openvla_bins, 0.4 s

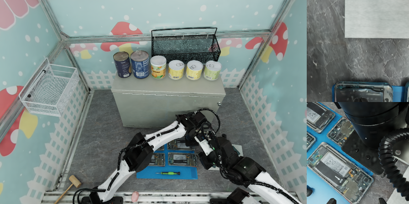R 221 238 767, -35 4 94, 83 -44 33, 40. L 228 223 909, 36 52 77, -5 84 -54, 0. Camera 908, -3 -62 -78

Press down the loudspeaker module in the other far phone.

128 128 128 128 128 128 109 124 132 131 128 132 126 0
